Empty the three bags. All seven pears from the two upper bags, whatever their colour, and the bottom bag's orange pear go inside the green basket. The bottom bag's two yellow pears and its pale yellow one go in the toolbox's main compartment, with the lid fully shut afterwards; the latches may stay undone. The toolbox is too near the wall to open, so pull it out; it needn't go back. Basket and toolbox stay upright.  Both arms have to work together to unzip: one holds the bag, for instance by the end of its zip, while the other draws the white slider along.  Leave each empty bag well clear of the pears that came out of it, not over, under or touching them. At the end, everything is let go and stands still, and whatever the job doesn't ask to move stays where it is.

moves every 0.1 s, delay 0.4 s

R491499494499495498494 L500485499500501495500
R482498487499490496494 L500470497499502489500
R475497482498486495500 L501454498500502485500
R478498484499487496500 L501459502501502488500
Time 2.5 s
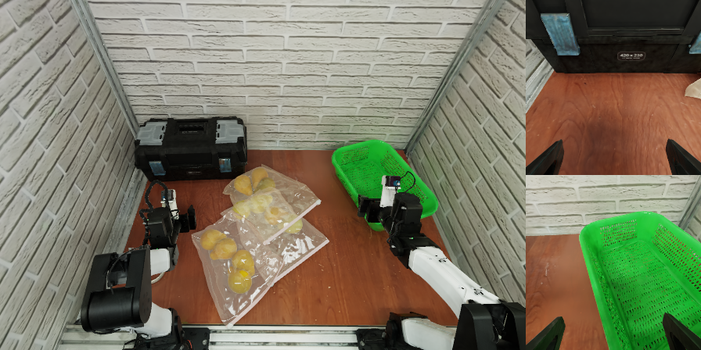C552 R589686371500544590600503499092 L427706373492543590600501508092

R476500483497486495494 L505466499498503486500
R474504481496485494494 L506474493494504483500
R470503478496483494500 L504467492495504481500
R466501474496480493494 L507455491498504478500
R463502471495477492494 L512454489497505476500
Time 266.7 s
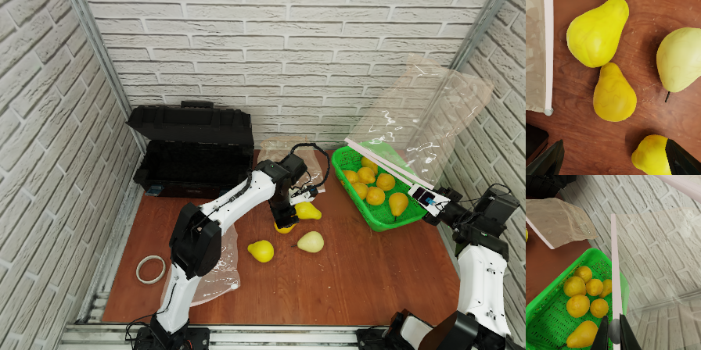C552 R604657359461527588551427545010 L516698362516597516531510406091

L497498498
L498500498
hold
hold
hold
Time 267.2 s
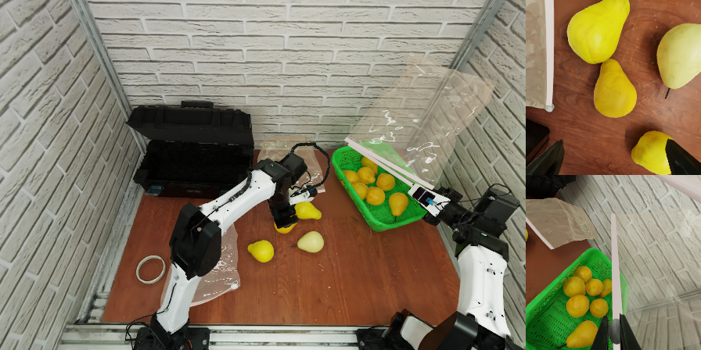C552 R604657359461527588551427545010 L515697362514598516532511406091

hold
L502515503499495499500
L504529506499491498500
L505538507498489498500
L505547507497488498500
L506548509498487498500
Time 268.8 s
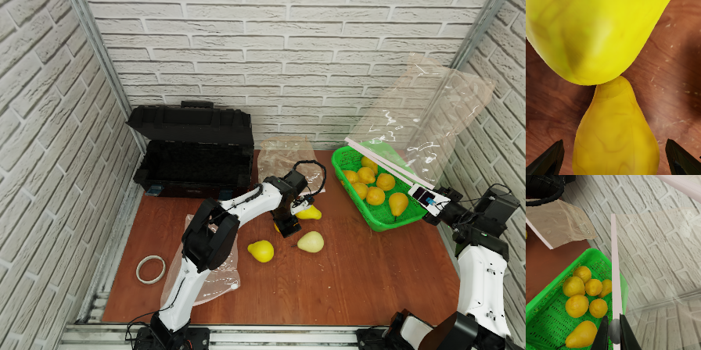C552 R604657359461527588551427545010 L518721365512598514547507412082

L497507500499499500478
L498487499
L498468499
L499449498500500499490
L500435499502500498490
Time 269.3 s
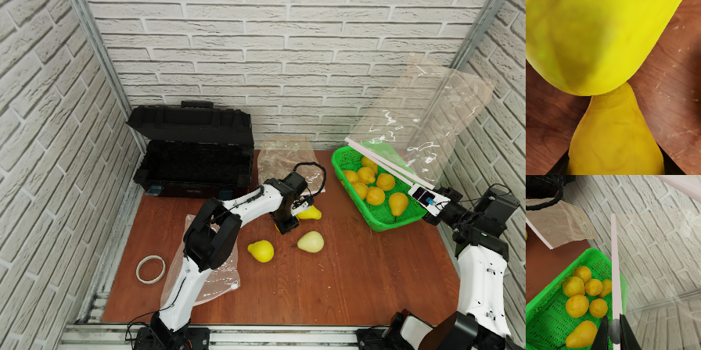C552 R604657359461527588551427545010 L519722366513598515547507412059

L499428498504500497490
L497422496505500496490
L496418496505500495490
L495418495505500495490
L494440494504500496490
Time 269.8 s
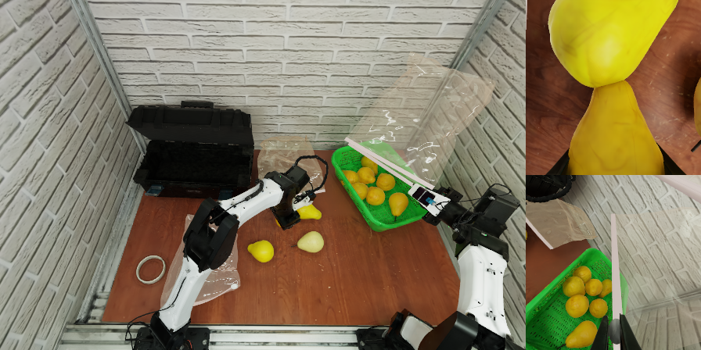C552 R604657359461527588551427545010 L519714367513598515548507412059

L492461492
L491478491
L494484493
L496484495
L497483496
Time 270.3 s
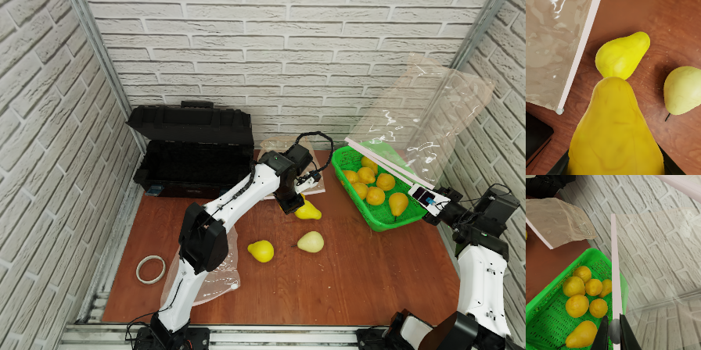C552 R604657359461527588551427545010 L520691368518596521548510413059

L498483497
L499485498
L500490500
L501496501
L501499502
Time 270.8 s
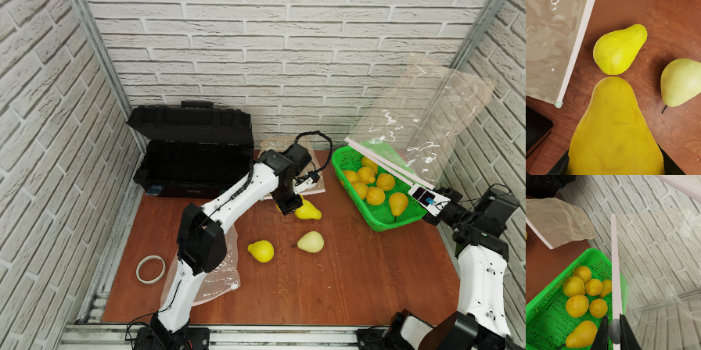C552 R604657359461527588551427545010 L519690366517597520548509413059

L501500501
hold
L501502501
L501502501
L501502501
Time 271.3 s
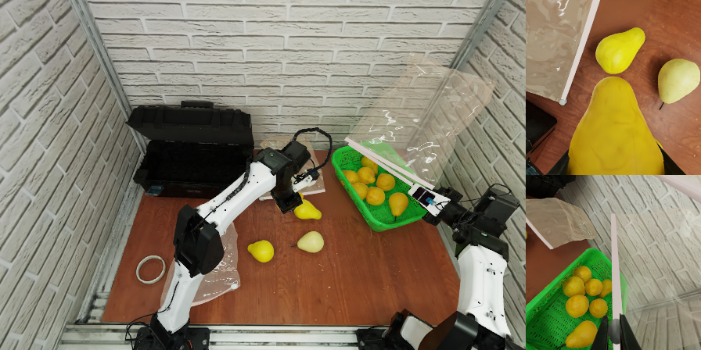C552 R604657359461527588551427545010 L518686365519596521548510413059

L501502500
L501502501
L501502501
L501502501
L514504492500501498490
L527506484500502496490
L536508478501503493490
L530509480500502494490
L529508481500501494490
L532501483502501492490
L536502481502501491490
L527502483501501493490
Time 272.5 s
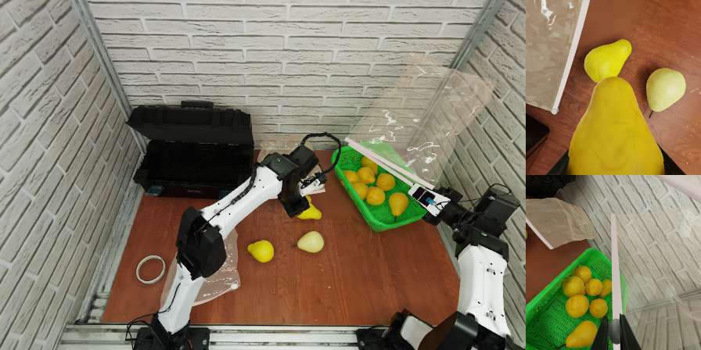C552 R604657359461527588551427545010 L525688361522595521546509412059

L530502481501501492490
L532502482502500491490
L536504479502501491490
L528501485502500492490
L531500483502501492490
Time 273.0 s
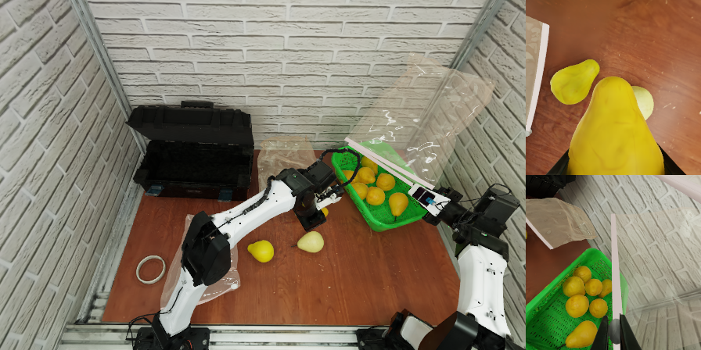C552 R604657359461527588551427545010 L538691353529593521543506410059

L532504483502501492490
L536508479501501492490
L528510484501500494490
L531513483500501494490
L532518484500501494490
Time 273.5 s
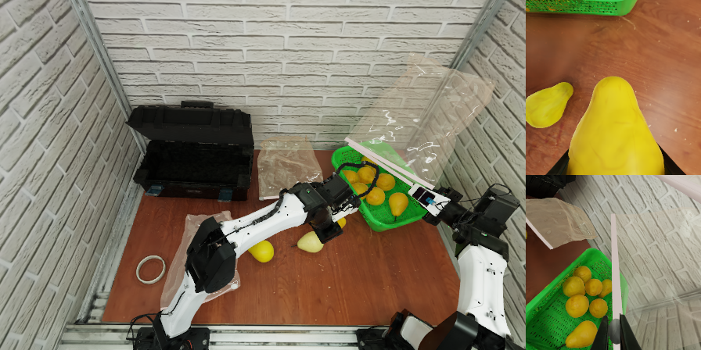C552 R604657359461527588551427545010 L550691345538590522541505409059

L537522481500501494490
L530523486500500496490
L532523484500501496490
L534521485501500495490
L535519487501500494490
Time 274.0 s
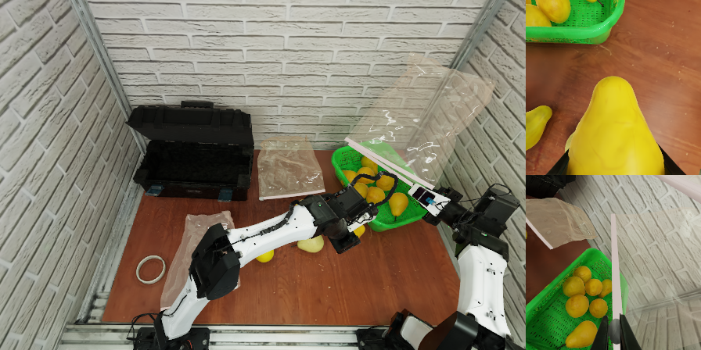C552 R604657359461527588551427545010 L562690337548585522538502408059

L536526493502500495490
L534533499502499495490
L528533505502499496490
L524539509502498498490
L523540511502498498490
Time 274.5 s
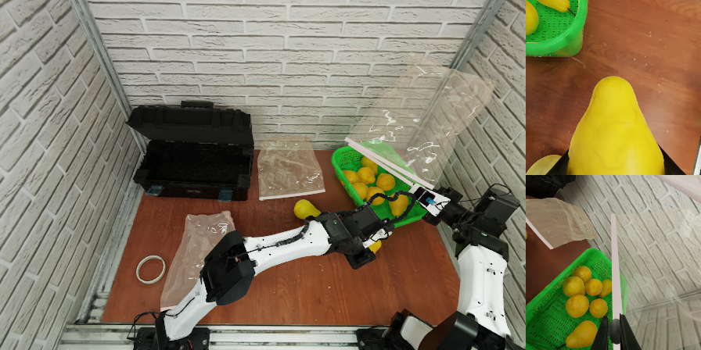C552 R604657359461527588551427545010 L573696329553582519534499406059

L522536511502498497490
L517535509502498498490
L513533508502498498490
L511531507502498498490
L510532507502499498490
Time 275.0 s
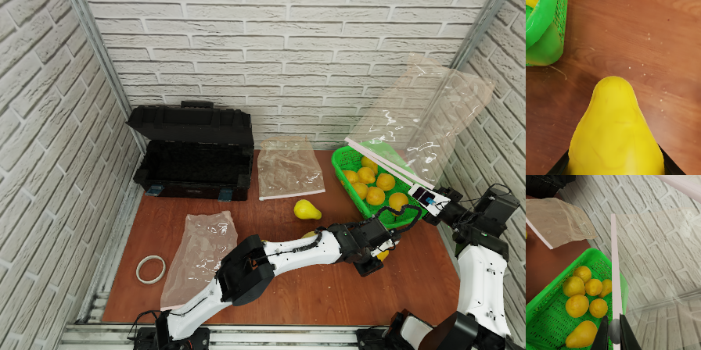C552 R604657359461527588551427545010 L582709329555581519534499406059

L507527505502499499534
L503523504502499500534
L501518503501499500525
L500517503
L498518502
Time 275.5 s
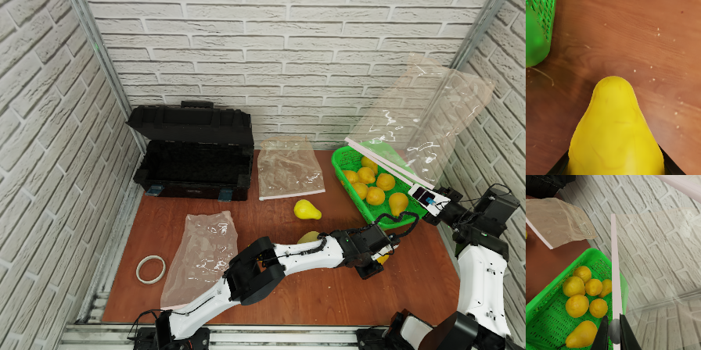C552 R604657359461527588551427545010 L586718330557580519534498406063

L497519501
L487500497500499503500
L477477494
L476450493
L481417495502499497500
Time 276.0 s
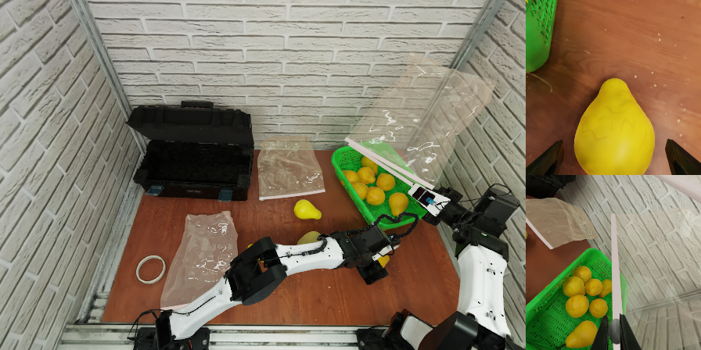C552 R604657359461527588551427545010 L587719331559579520534499406091

L493417499503499494500
L492421500503499495500
L489431501501500499500
L473451506499500506500
L461462512499501511500
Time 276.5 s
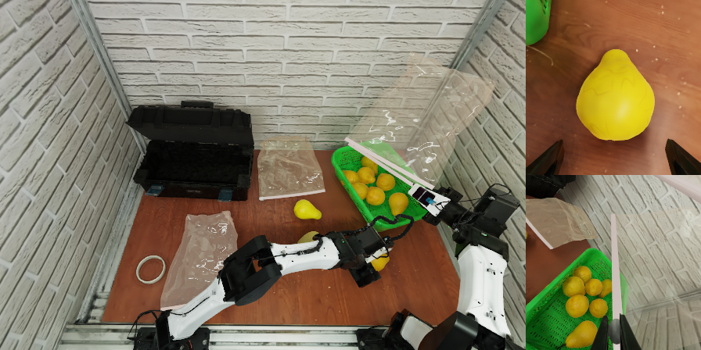C552 R604657359461527588551427545010 L580715328554582519535499406091

L458473512498502511500
L454480516498503513500
L453483516498504513500
L455481514498505512500
L454480513498506512500
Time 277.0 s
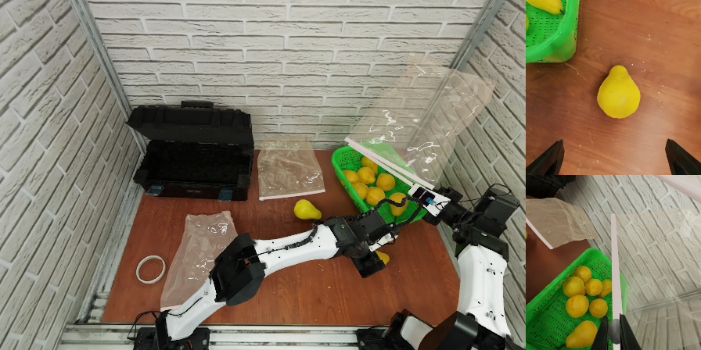C552 R604657359461527588551427545010 L575699330551584520535501406091

L454480513498506512500
L456479512498506512500
L467479507499505508500
L471481504499505507500
L473486502499505507500
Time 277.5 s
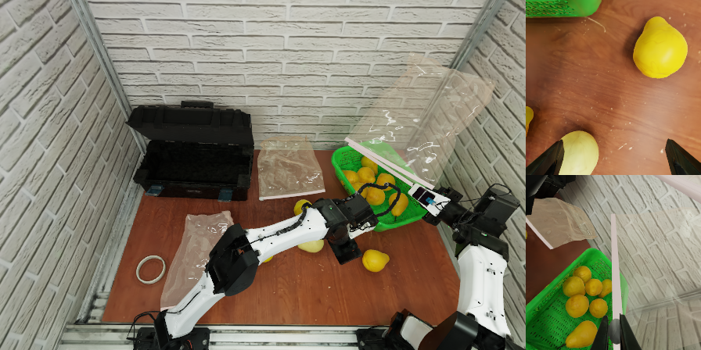C552 R604657359461527588551427545010 L559702339534593516534504406091

L474485503499504507500
L476484505499503506500
L480483505499503505500
L482486504500503504500
L483491503499503505500
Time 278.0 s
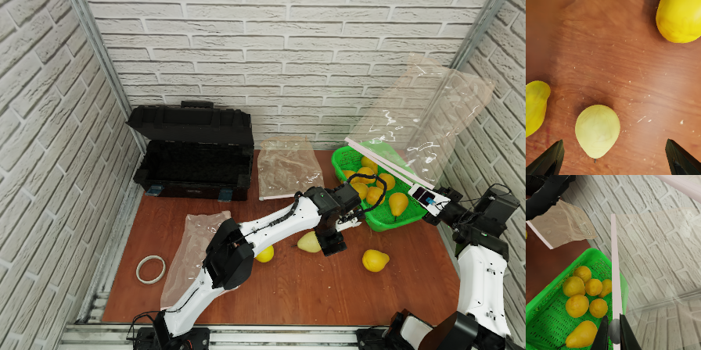C552 R604657359461527588551427545010 L549702343524596513530505405091

L482494502499502506500
L482494502499502506500
L484495502499502505500
L487496501499501504500
L490495500499501503500
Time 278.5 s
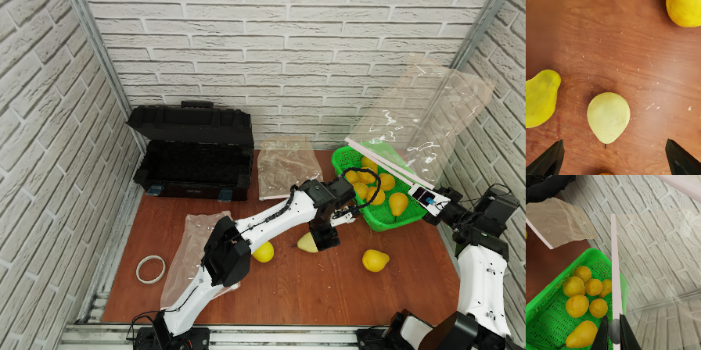C552 R604657359461527588551427545010 L544700345520597512528506404091

L491495499499501503500
L492495499499501503500
L492495499
L494496500
L495499500
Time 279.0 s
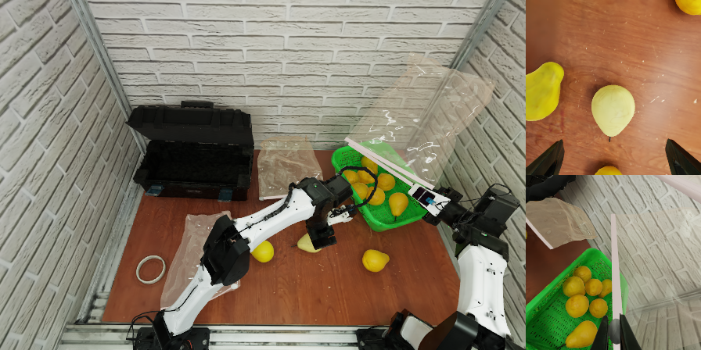C552 R604657359461527588551427545010 L542699346518598512527507404091

L497499500
hold
hold
hold
hold
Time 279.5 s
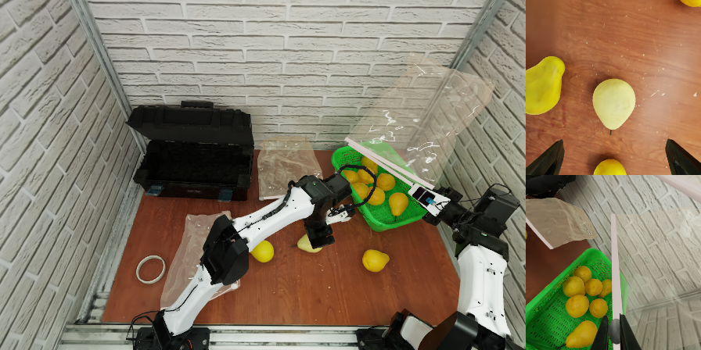C552 R604657359461527588551427545010 L540698346516598511526507404091

hold
hold
hold
L502515501
L504529502
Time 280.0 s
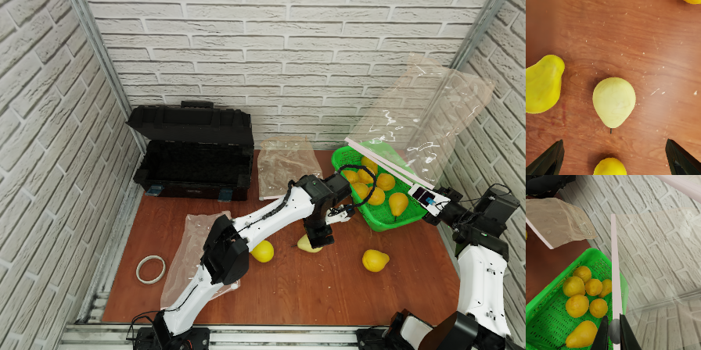C552 R604657359461527588551427545010 L540698346515598511526506404091

L504536503
L506539504
L509540507502500497500
L508532506502500497500
L507530506
L508526506
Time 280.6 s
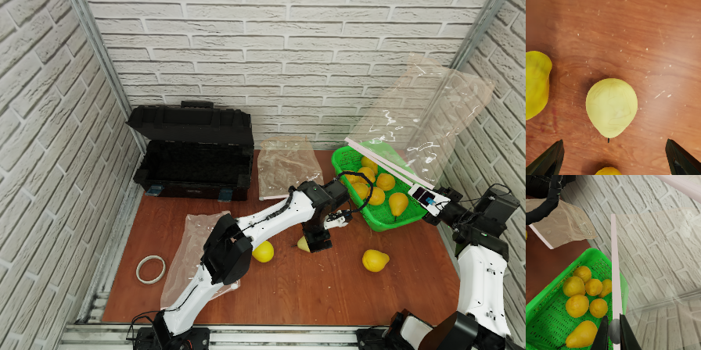C552 R604657359461527588551427545010 L540706345513599509526506404091

L508527506
L506531505
L504525503500500499460
L501516502500500500460
L501507501500500499464
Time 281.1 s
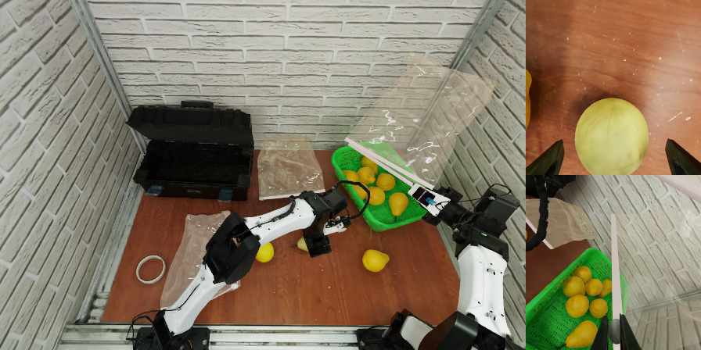C552 R604657359461527588551427545010 L542717347515598511526506404091

L500504501500500499483
L500504500500500499485
L499504500500500500486
L499504500500500500486
L499484500
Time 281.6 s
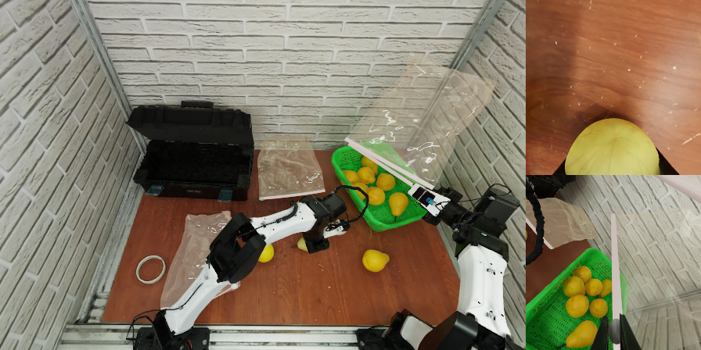C552 R604657359461527588551427545010 L543723348515598511526507404051

L499465500
L499446500500500499490
L500434500501500497490
L497431498502500497490
L494429495502500497490
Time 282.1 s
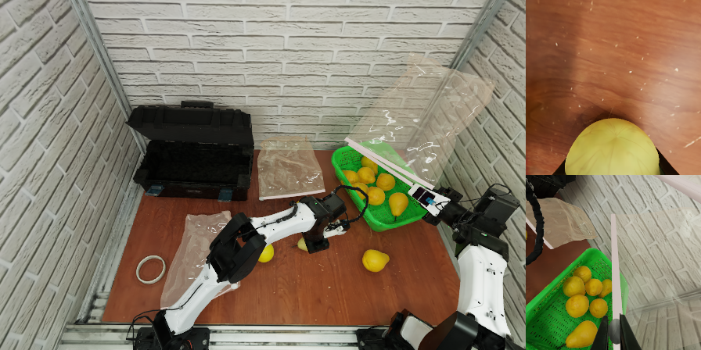C552 R604657359461527588551427545010 L543723348516598511526507404051

L493424494503500496490
L493421494503500495490
L492440493502500497490
L491464492
L489493490497500504490
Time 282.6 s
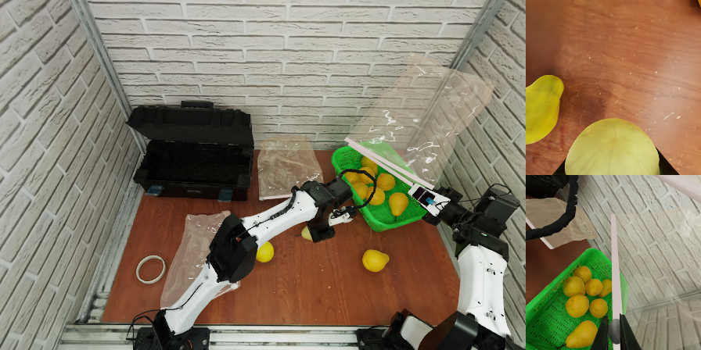C552 R604657359461527588551427545010 L545705350519597513527508404051

L490501491497500504490
L494499494
L496498495
L498494497
L499492498
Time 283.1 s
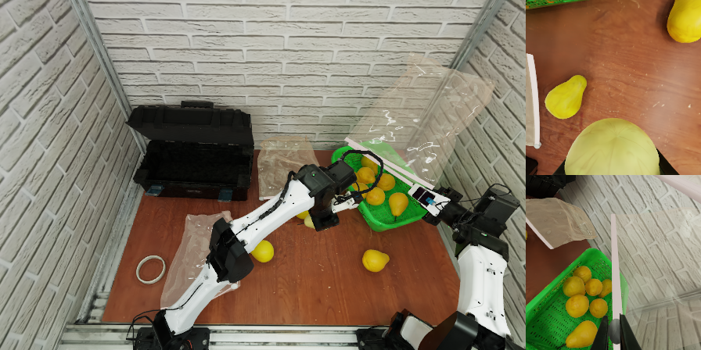C552 R604657359461527588551427545010 L545687350524596517527510404051

L500492498
L500492498
L500492499
L500492499
L500493499
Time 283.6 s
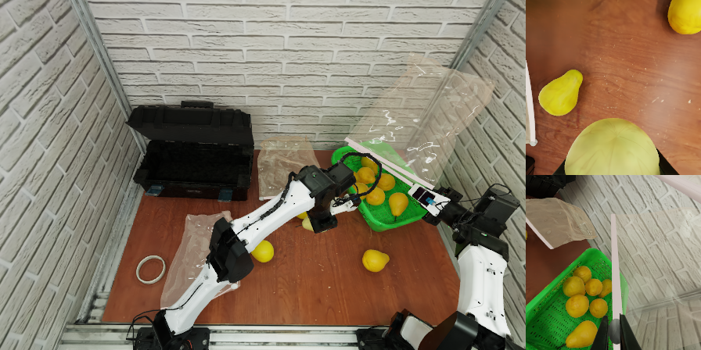C552 R604657359461527588551427545010 L543689349521596515527509404051

L501496499
hold
L501502501
L500503501
L501502501
